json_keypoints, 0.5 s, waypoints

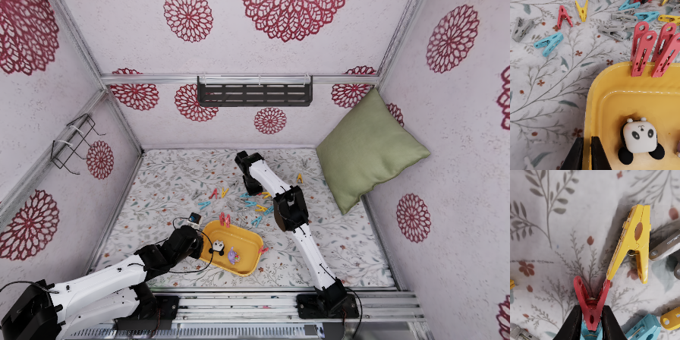R 463 -56 22, 14 -5 -99, -94 -32 -12, 18. L 220 152 70, 65 -23 -72, -34 -94 0, 7. Camera -127 -61 883, 64 0 -77, -1 -100 0
{"right": {"points": [446.1, -50.4, 140.3, 480.5, -49.9, 23.7, 444.5, -62.1, 19.3]}, "left": {"points": [142.1, 180.5, 156.1, 215.7, 139.8, 69.5, 224.8, 164.9, 69.6]}}

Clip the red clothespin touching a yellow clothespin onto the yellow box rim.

{"right": {"points": [403.2, -72.3, 210.5, 433.2, -71.8, 93.1, 402.7, -85.3, 90.1]}, "left": {"points": [142.0, 180.6, 156.1, 216.4, 142.0, 69.5, 224.0, 162.8, 69.6]}}
